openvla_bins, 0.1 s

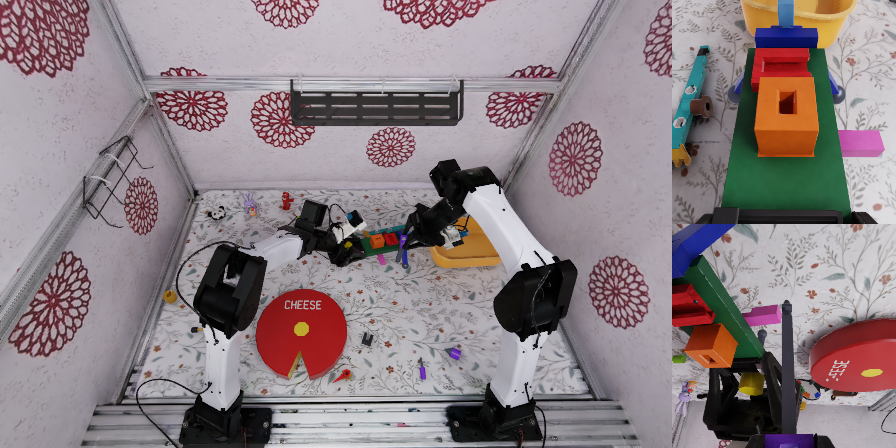R 179 44 839, -52 53 67, 1 78 -62, 22. L 62 68 953, 82 18 54, 28 70 -66, 60. Camera 885, 0 -64 -77

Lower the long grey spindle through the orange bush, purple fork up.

128 128 128 127 128 128 28 136 140 125 128 136 138 141
